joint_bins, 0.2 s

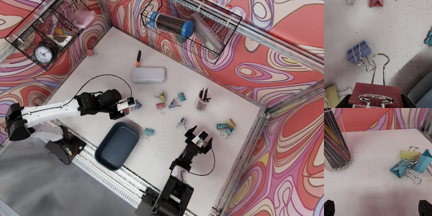R joints 3 98 24 53 10 3, 408 -309 72, 93 -12 -34, -13 -99 1, 94. L joints -34 84 60 -39 0 11, 293 103 119, 38 -28 -88, -69 -72 -7, 50. Camera 156 -215 1037, 26 16 -95, 53 -85 0

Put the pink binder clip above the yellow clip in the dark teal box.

128 128 128 128 128 128 255 109 124 128 121 123 113 26
